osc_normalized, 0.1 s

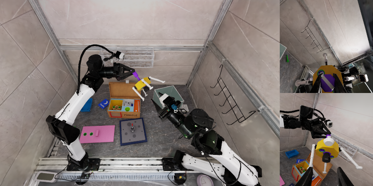R 180 -130 501, 79 61 9, 55 -76 34, 41. L 351 -13 510, 0 -100 4, -48 4 87, 19. Camera -131 -48 905, 65 -1 -76, 0 -100 1

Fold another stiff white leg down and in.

[0.026, 0.021, 0.034, 0.005, 0.009, 0.015, 0.13, 0.000, 0.000, 0.000, 0.000, 0.000, 0.000, 1.00]
